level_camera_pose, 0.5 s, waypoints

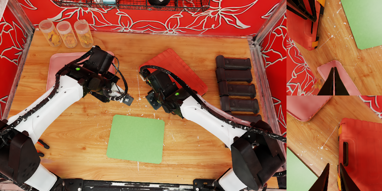R 58 759 357, -22 83 51, 78 -17 61, 25. L -97 726 352, 31 91 27, -50 39 -77, 5. Camera 852, 1 91 41, 100 -2 0
R515690339478583551578483561025 L476682338531591527450539423005

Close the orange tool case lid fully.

R516685337485584552579478558026
